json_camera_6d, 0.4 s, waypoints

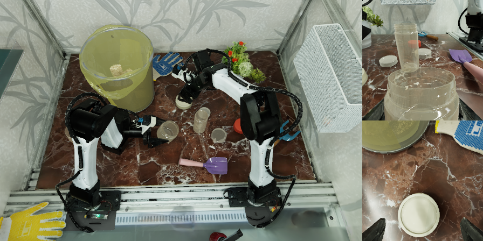R 19 -131 978, -49 16 85, 47 -77 42, 93. L -65 47 923, 99 3 10, 3 88 -48, 78. Camera 887, 1 -46 -89
{"right": {"position": [0.019, -0.131, 0.978], "rotation": [-0.730, -0.612, -0.304, 0.473, -0.774, 0.421], "gripper": 0.093}, "left": {"position": [-0.065, 0.047, 0.923], "rotation": [0.101, -0.475, -0.874, 0.026, 0.879, -0.475], "gripper": 0.078}}

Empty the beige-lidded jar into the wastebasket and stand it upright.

{"right": {"position": [0.019, -0.131, 0.978], "rotation": [-0.730, -0.612, -0.305, 0.473, -0.774, 0.420], "gripper": 0.094}, "left": {"position": [-0.067, 0.049, 0.924], "rotation": [0.108, -0.486, -0.868, 0.039, 0.874, -0.484], "gripper": 0.038}}
